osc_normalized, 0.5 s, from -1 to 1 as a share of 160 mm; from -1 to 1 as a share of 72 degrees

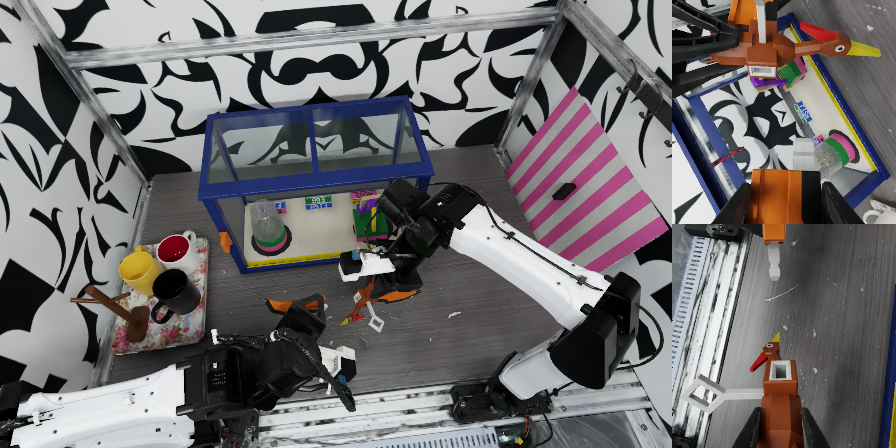R 193 -55 224, -16 51 -85, 98 20 -7, 26. L 158 65 246, 78 -41 -48, -25 49 -83, 43. Camera -93 30 889, 56 -4 -83, -10 -99 -3

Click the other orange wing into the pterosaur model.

[0.000, 0.000, 0.000, 0.000, 0.000, 0.000, 1.00, 0.049, -0.243, -0.153, 0.006, 0.000, 0.000, 1.00]
